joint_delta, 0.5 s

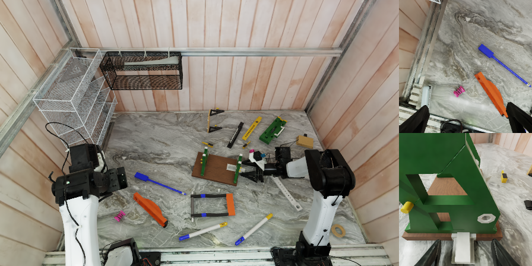R joints 1 117 48 16 -66 -51, 364 -147 22, 22 92 -32, 97 -24 -3, 60. L joints 16 56 69 -76 0 0, 202 366 231, 44 13 -89, 29 -96 0, 94. Camera -123 71 887, 63 -2 -78, -2 -100 0

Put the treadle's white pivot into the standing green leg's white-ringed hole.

R431363471154505385495
